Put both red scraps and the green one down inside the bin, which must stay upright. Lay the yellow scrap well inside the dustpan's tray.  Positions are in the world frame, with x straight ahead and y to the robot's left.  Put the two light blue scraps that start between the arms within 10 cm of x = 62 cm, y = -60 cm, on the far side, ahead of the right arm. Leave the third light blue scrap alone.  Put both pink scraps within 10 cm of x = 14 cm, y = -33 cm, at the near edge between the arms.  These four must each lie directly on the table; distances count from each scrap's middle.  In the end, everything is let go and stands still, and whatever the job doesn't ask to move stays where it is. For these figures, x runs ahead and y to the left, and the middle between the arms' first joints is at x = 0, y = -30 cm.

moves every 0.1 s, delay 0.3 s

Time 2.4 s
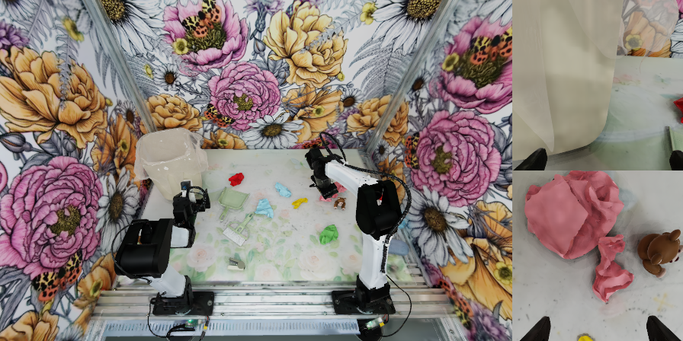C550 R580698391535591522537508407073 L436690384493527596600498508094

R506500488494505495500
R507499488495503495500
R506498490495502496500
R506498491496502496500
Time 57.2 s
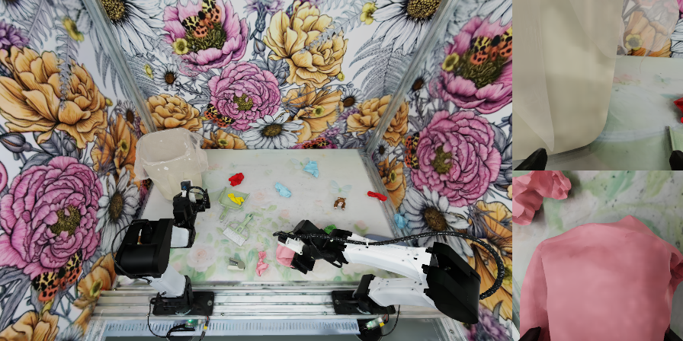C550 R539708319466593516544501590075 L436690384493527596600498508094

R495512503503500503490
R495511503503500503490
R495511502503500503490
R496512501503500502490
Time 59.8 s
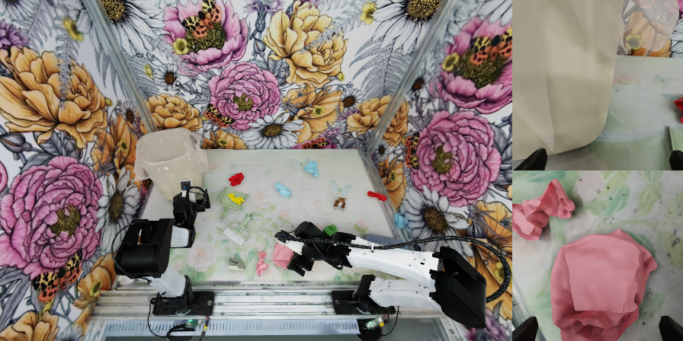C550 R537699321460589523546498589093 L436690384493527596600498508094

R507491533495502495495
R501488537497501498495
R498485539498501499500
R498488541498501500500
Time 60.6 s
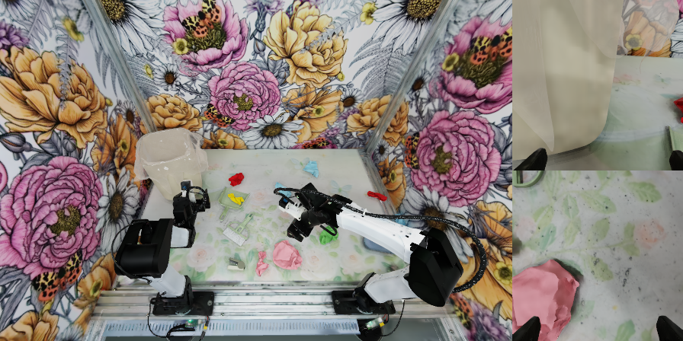C550 R540691347470593523559499581089 L436690384493527596600498508094

R499497541499503500500
R499498542499503500500
R500500542498503500500
R500501542498503500500
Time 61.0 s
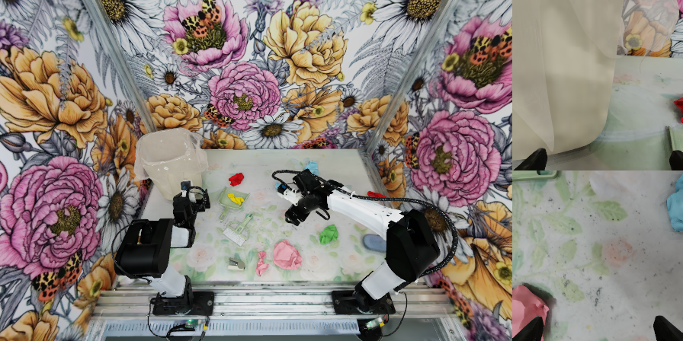C550 R540692361473593523563499577084 L436690384493527596600498508094

R500503542498504499495
R500504540498504499495
R501504537499504499500
R503502527499503499500
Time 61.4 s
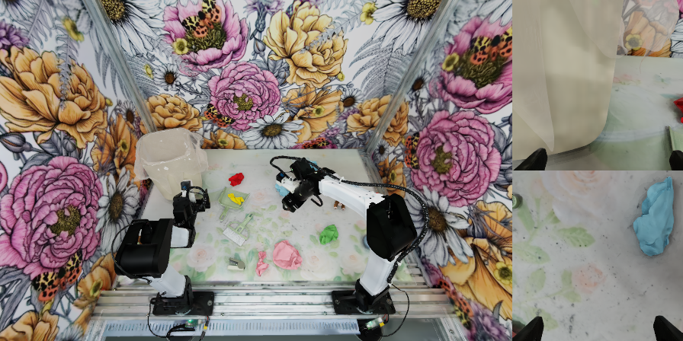C550 R539695376475594524568499574082 L436690384493527596600498508094

R505501522499503499500
R505500520
R504500521499503499500
R505500518499503499500
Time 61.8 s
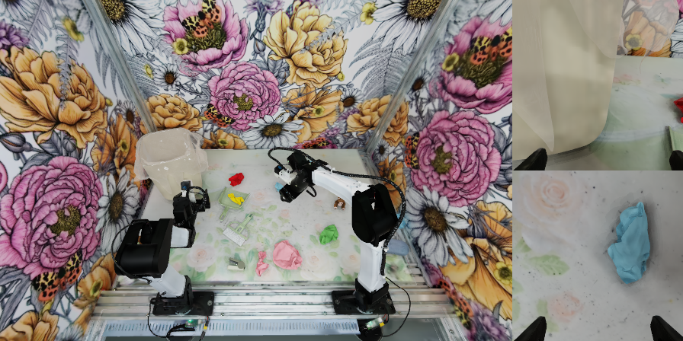C550 R538698386476594524570499571080 L436690384493527596600498508094

R505500514498502499500
R505499511
R505498511499502499500
R505499510
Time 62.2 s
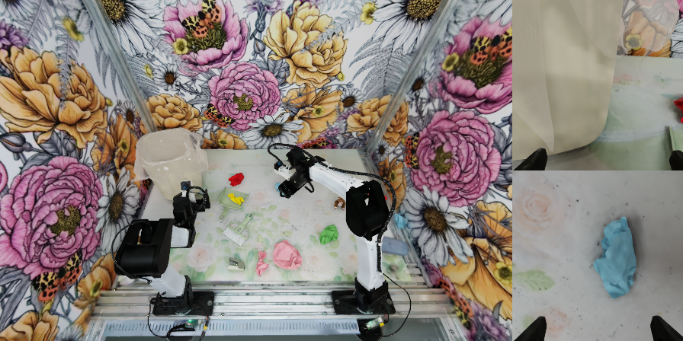C550 R538699391477594525572499570080 L436690384493527596600498508094

R505499510499502499500
R505499510
R505498508
R505497505
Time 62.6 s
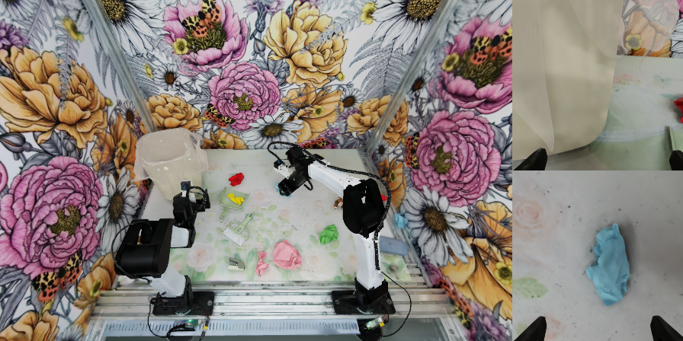C550 R538700394478594525572499569080 L436690384493527596600498508094

R505496503
R505496502
R505496502
R505496502
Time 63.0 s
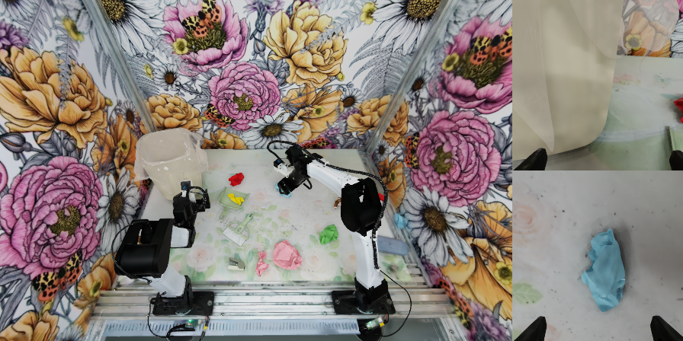C550 R538700395478594525573498569080 L436690384493527596600498508094

R504497502
R503499501
hold
hold
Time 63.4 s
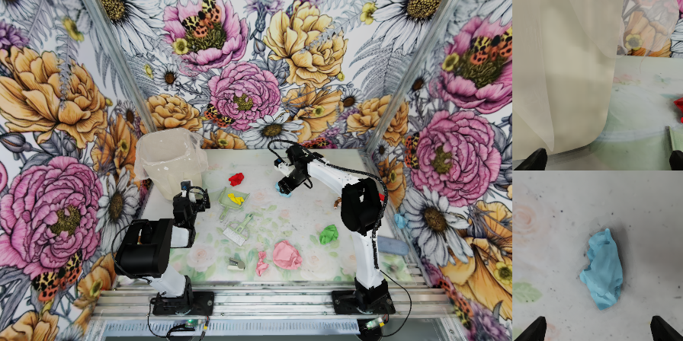C550 R539699396479594525573498568080 L436690384493527596600498508094

hold
hold
hold
hold
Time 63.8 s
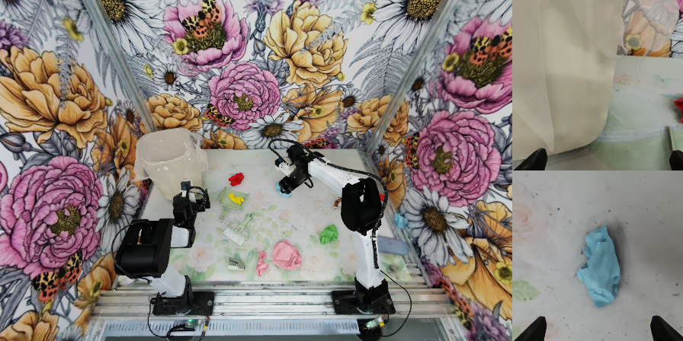C550 R539700396479595524573499568080 L436690384493527596600498508094

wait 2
R496513504500502501500
R493527508
R493529508500503501500
R492534508
R492535508
R492532507
R494531505
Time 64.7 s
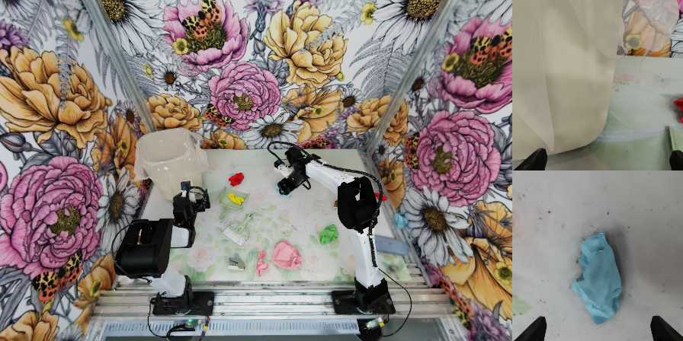C550 R538707398479595524575500566080 L436690384493527596600498508094

R495524501
R496517500
R497511499501501500485
R497509497500501499485
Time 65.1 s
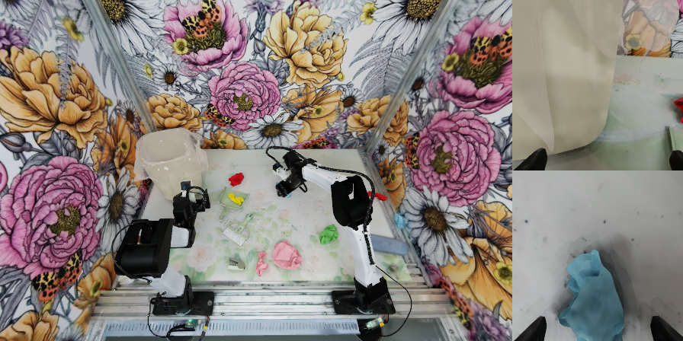C550 R537715401479595524576500565080 L436690384493527596600498508094

R498509495499501499492
R498509494
R498508494
R498508495
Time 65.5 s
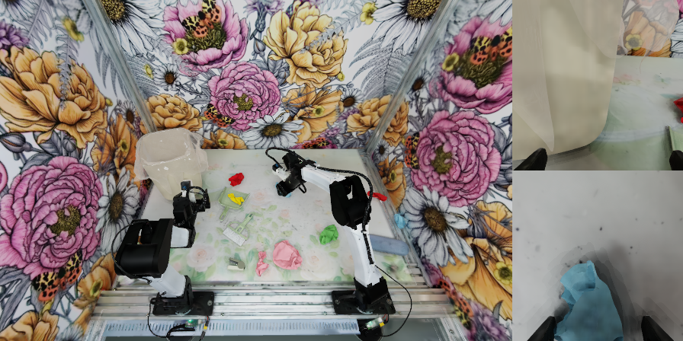C550 R537716402479594526576499565065 L436690384493527596600498508094

R499508495499499499460
R500507496499499499460
R501507495499500499460
R503507495498500499464
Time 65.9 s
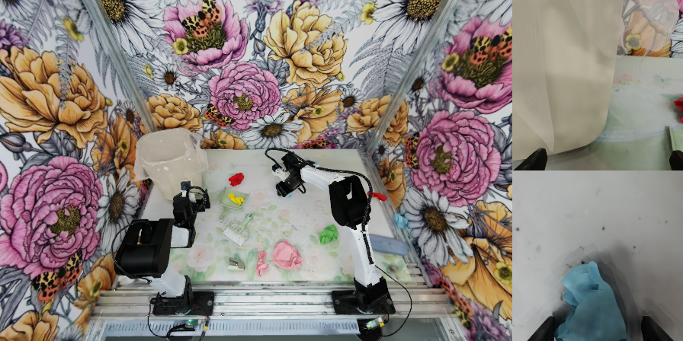C550 R536716402479594526576499565046 L436690384493527596600498508094

R503507495498500499464
R503507495498500499464
R503498495
R503489495
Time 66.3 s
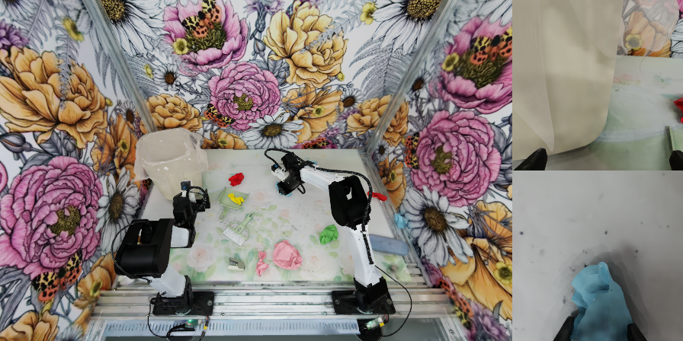C550 R535716402479594527576499565037 L436690384493527596600498508094

R505470495
R507450496
R517436503
R526425512
R523438509503499501490
R518453503
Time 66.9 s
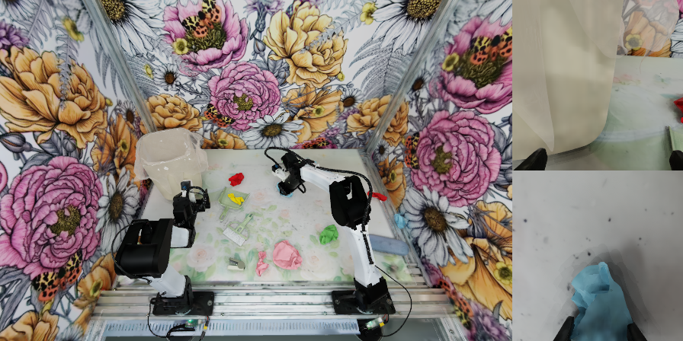C550 R536712400481596522576500565037 L436690384493527596600498508094

R507464498502498501490
R500469498503497502490
R497468501505497503490
R497468503506497503490
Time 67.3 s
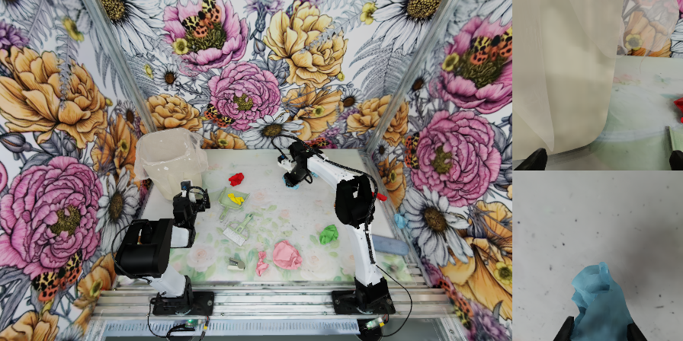C550 R543704403483596521578500563037 L436690384493527596600498508094

R497469504506498503490
R497475504505498503490
R498487502503499502490
hold
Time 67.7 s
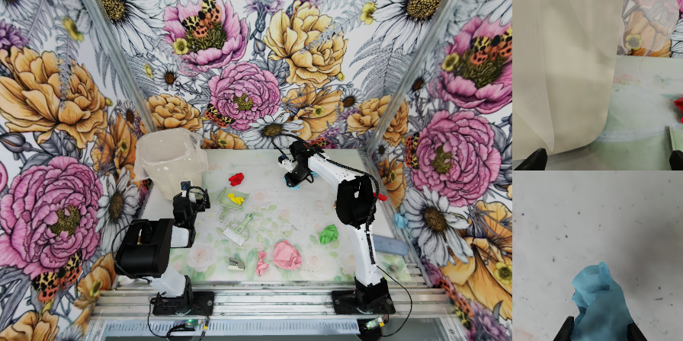C550 R543700403482596523577499564037 L436690384493527596600498508094

R501507499
R501508499
R501508499
R501508499
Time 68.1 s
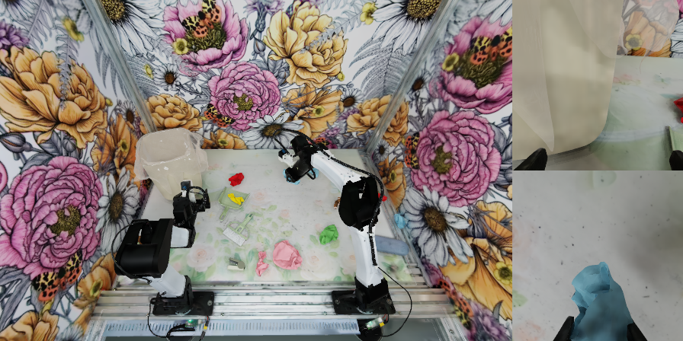C550 R542694404479594526576499565037 L436690384493527596600498508094

R501507499
R501507499
R501507499
R501507499
R501506499
R500505500
R500503501
R500502502
R500502502
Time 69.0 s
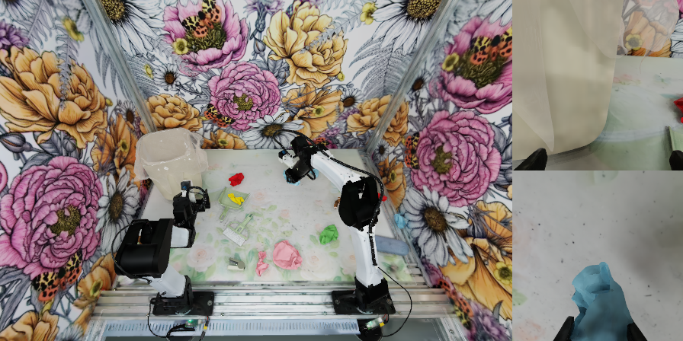C550 R543695403480595525576499565037 L436690384493527596600498508094

R499502501
R499502501
hold
hold
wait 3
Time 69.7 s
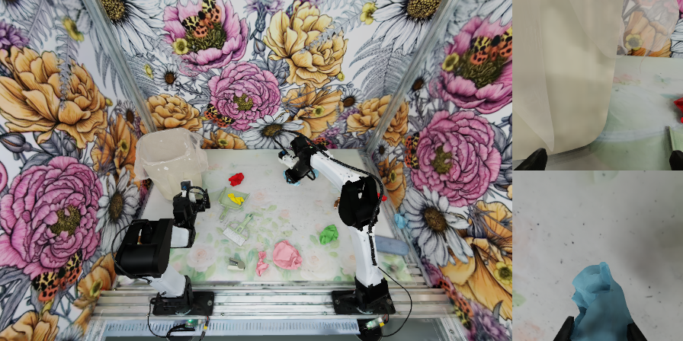C550 R543696403480595525576499565037 L436690384493527596600498508094

R514496507500501500490
R527492512501503500490
R524492511
R532489514501503500490
R533487514502502500490
R535486515
R540488516501501500490
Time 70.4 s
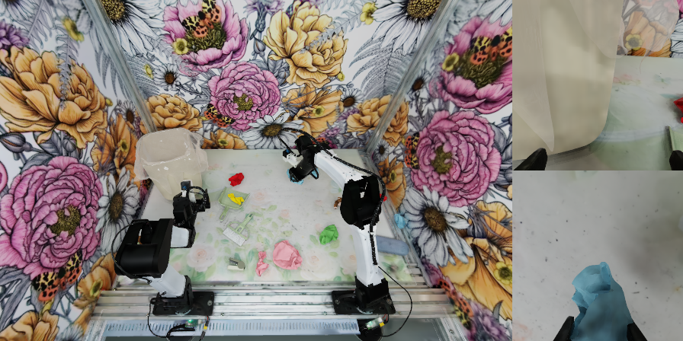C550 R550696406481594527579499562037 L436690384493527596600498508094

R542489517501502500490
R540491515501502500490
R539494513501501500490
R538496513501501500490
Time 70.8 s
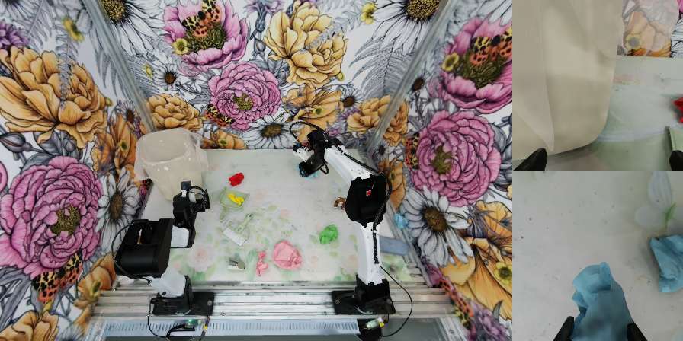C550 R562692413482594530581497558037 L436690384493527596600498508094

R538496514
R539500515501501500490
R539503515501501501490
R538505512501501501490
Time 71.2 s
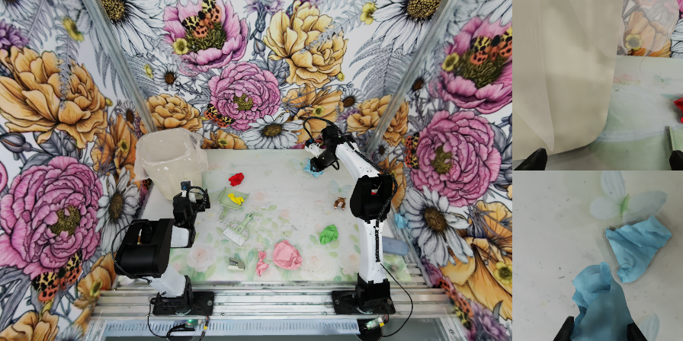C550 R575692419484593533584496555037 L436690384493527596600498508094

R535511513500501501490
R533515513
R529518512500500501490
R520525506498499501490
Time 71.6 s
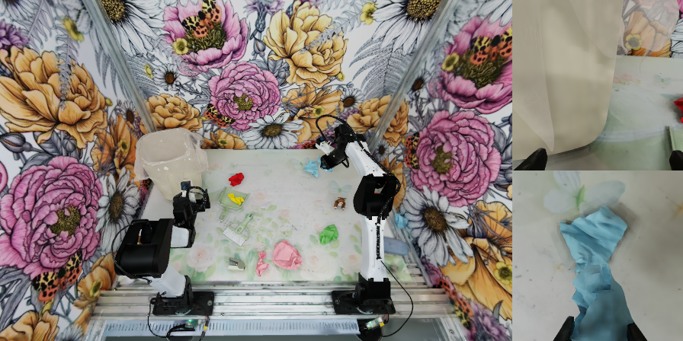C550 R588695424485593534586495551037 L436690384493527596600498508094

R511527503497498501490
R504524505
R502519505499498501490
R501512505
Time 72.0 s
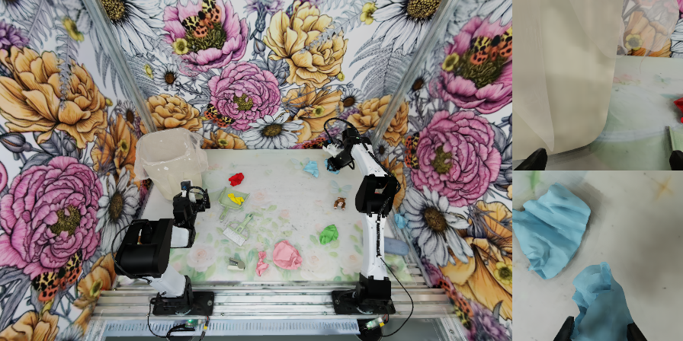C550 R597704426485594531587497549037 L436690384493527596600498508094

R501509504
R501506504501499501490
R501506503
R501510501499499501490
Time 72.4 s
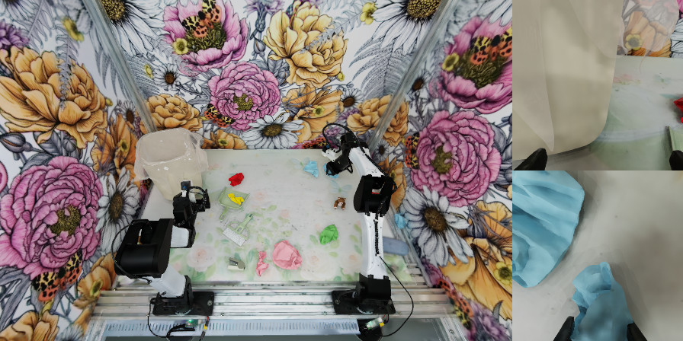C550 R597712427485595529587498550037 L436690384493527596600498508094

R501511500
R501510499
R501507500499498501490
R501505500
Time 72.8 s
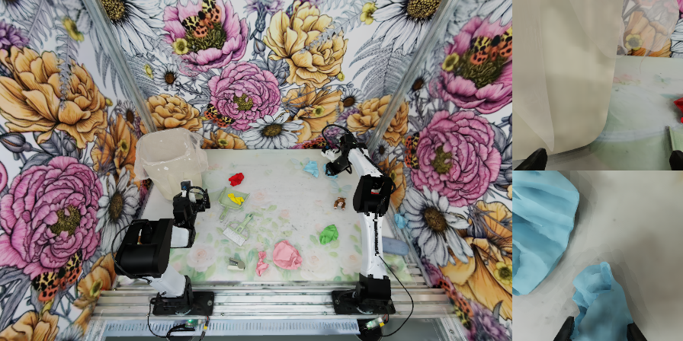C550 R597714427485595529586498550037 L436690384493527596600498508094

R501504499499499501540
R501500499499499501540
R501501498499499501536
R501501497499499501505
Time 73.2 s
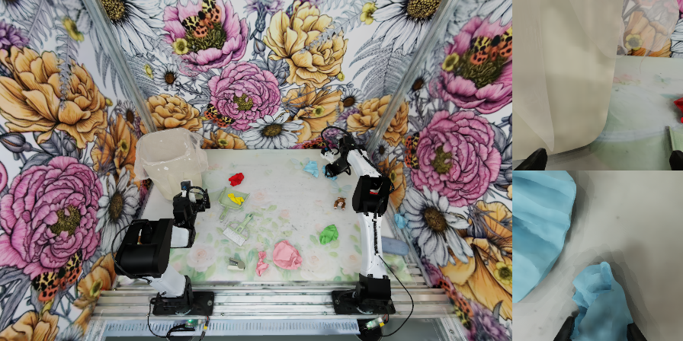C550 R597716428485595529586498551041 L436690384493527596600498508094

R501501497
R500501497
R500501497
R501501498
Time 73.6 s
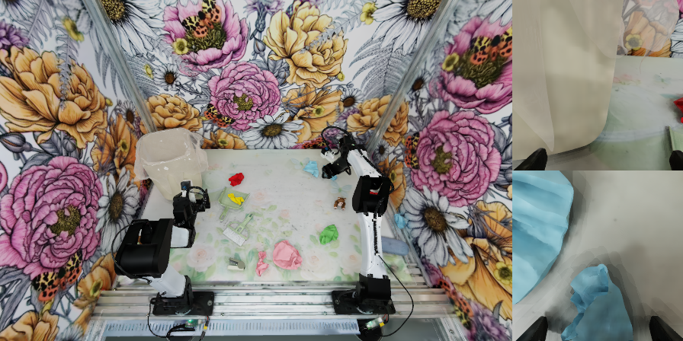C550 R597716428484594529586498551078 L436690384493527596600498508094

hold
hold
hold
hold
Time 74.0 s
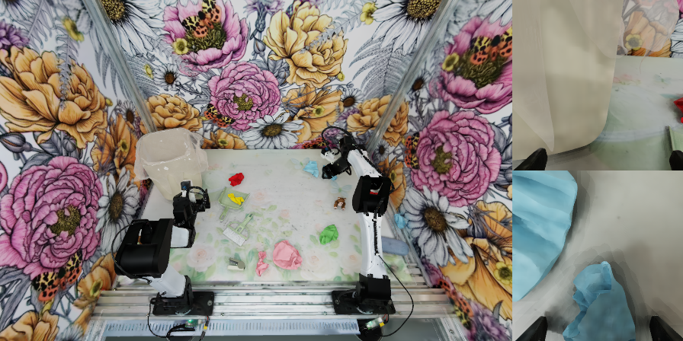C550 R597716428484594528586499552078 L436690384493527596600498508094

R501493499
R500485499501500499500
R501469499502502499500
R501454500504503499500
R506445498504510498500
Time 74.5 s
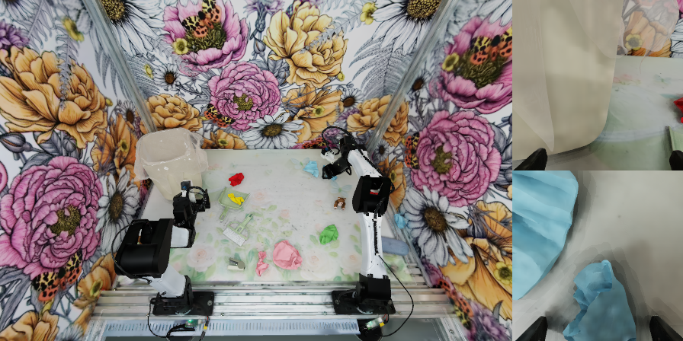C550 R597716427483595527586500552078 L436690384493527596600498508094

R511442495502518498500
R515448491500524497500
R518450491500527496500
R520457489500529495500
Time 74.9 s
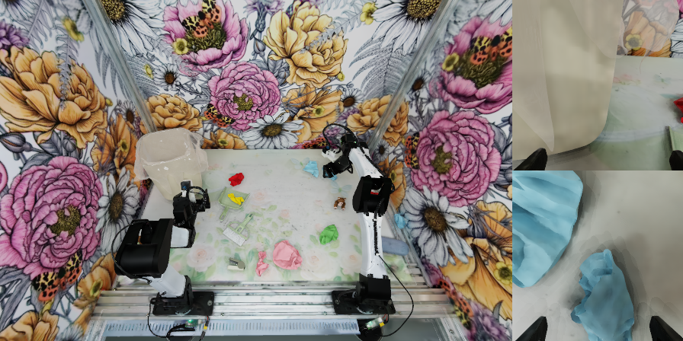C550 R597711425485596525588502547078 L436690384493527596600498508094

R520461490501530495500
R520463490501530495500
R520466489501530494500
R521470488501530494496
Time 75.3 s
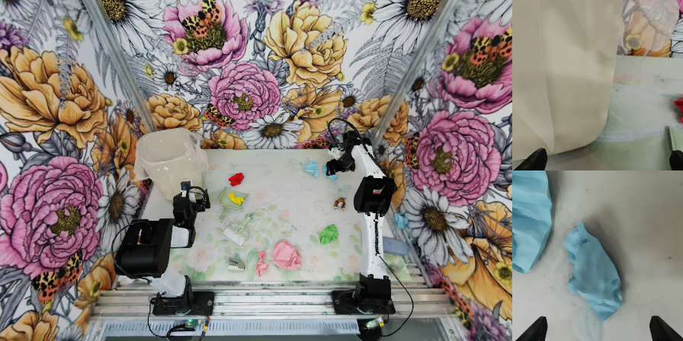C550 R602706422493597522597501525078 L436690384493527596600498508094

R521471487502531493500
R521471487503531493500
R521470488504531493500
R521470489505531492500
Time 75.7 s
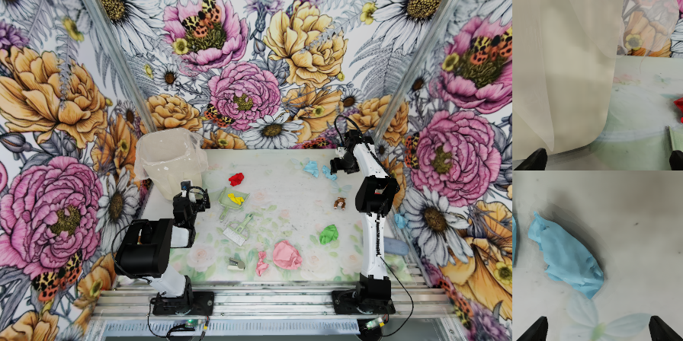C550 R606704418503598518600497499075 L436690384493527596600498508094

R521472488506531492500
R521474488506531491500
R522474489507530491500
R523474492509530490500
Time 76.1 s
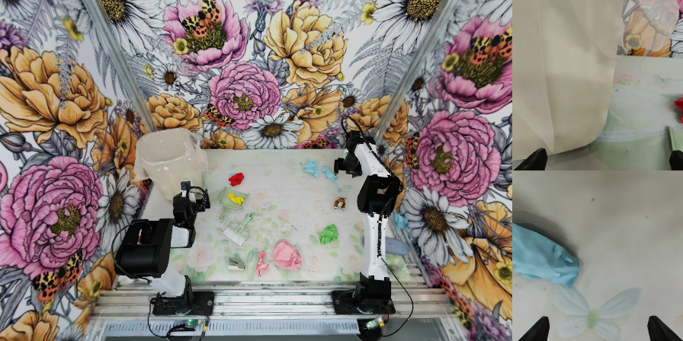C550 R610703414512598513596492473075 L436690384493527596600498508094

R523475491509530489500
R523475492511531489495
R523474493512530488495
R523475492512530488500
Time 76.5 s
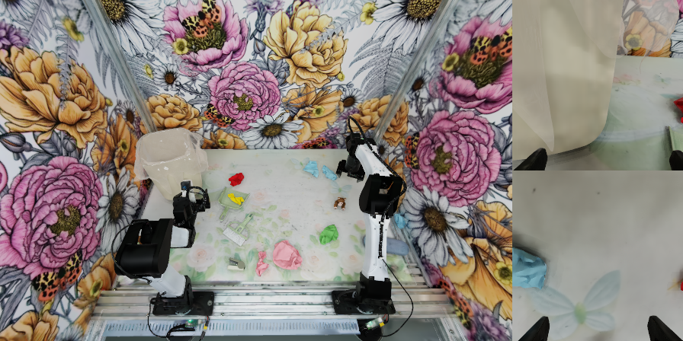C550 R615704409521598508585486449075 L436690384493527596600498508094

R524474493513530487500
R524475492514530487500
R524476491514529486500
R524476492515529486500
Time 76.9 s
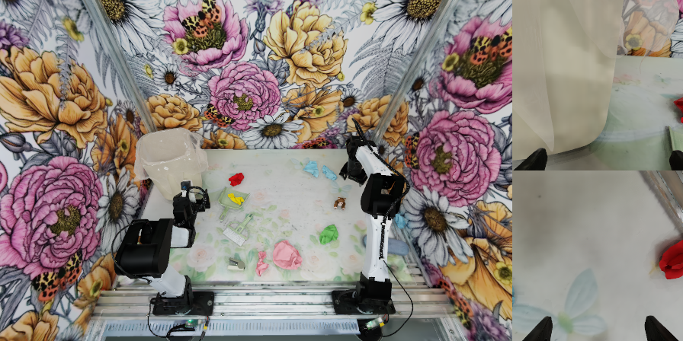C550 R619705405530595504567482429071 L436690384493527596600498508094

R524475493516529485500
R524476492516529484500
R524477491516528484500
R524476492516526484495
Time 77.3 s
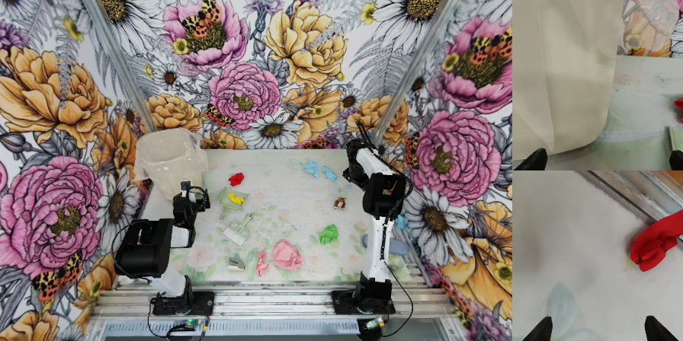C550 R623706401539592500546481413071 L436690384493527596600498508094

R523476493516524485495
R521474495515521486500
R517473498513515488500
R515473498512513488500
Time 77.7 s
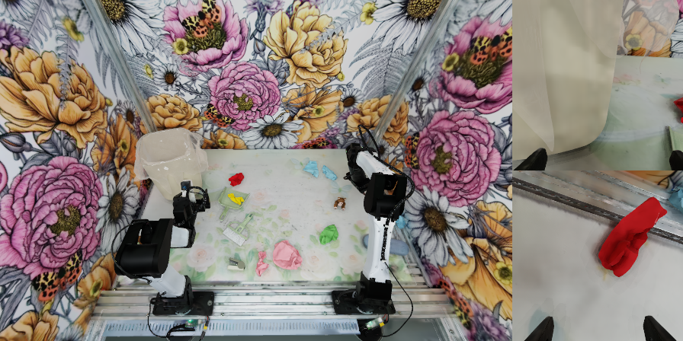C550 R628708397547588496522484404066 L436690384493527596600498508094

R514474497512512488500
R515475496512513488500
R516475496512513488500
R514474498511511489500
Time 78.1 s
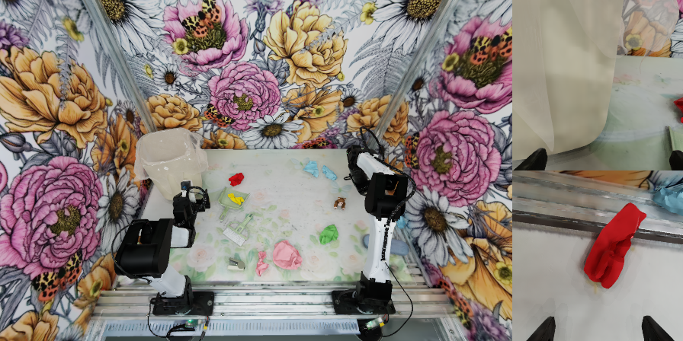C550 R630708396551586495509489401066 L436690384493527596600498508094

R512473499509508490500
R510472500508505491500
R509473500507503491500
R508473500506503492500
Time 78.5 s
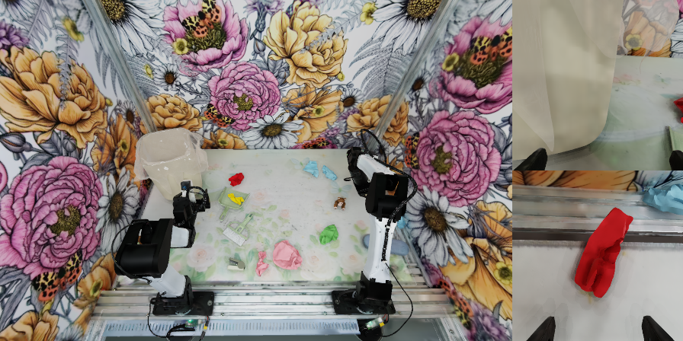C550 R632709395554584494500493400066 L436690384493527596600498508094

R508473500506503492500
R507475501505502493500
R505483500503501495500
R502493499501500497500
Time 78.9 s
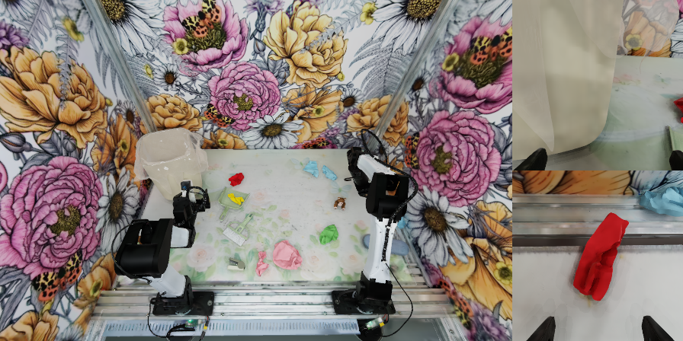C550 R633706395556583496498496400066 L436690384493527596600498508094

R500502499
R499505499
R499503500
R499503500
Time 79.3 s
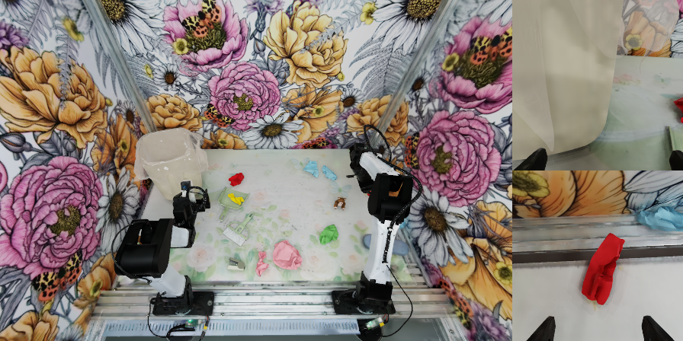C550 R635701395560580498496500400066 L436690384493527596600498508094

R499503500
R499503500
R499503500
R499503500
R499503500
R499503500
R508515501499501501500
R516527502499502501500
R516528502
R520537500498502501500
R521541500
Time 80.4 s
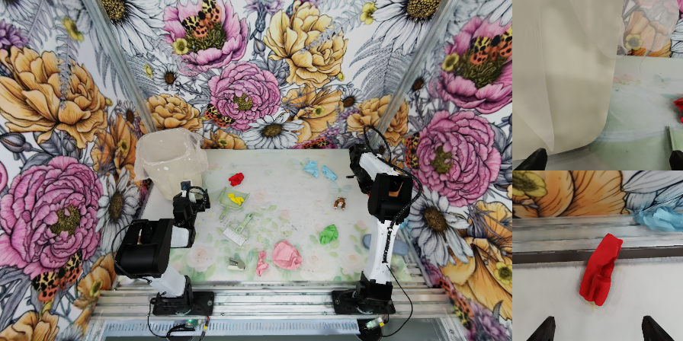C550 R636702396560580499496501400066 L436690384493527596600498508094

R518537501
R516533502
R511525503
R507520504
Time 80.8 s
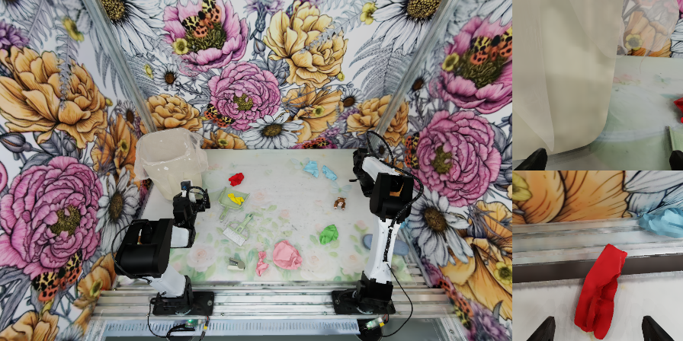C550 R642711395560580496493500400066 L436690384493527596600498508094

R504516503499499501487
R502514501498500501487
R501514500498500501493
R502512500
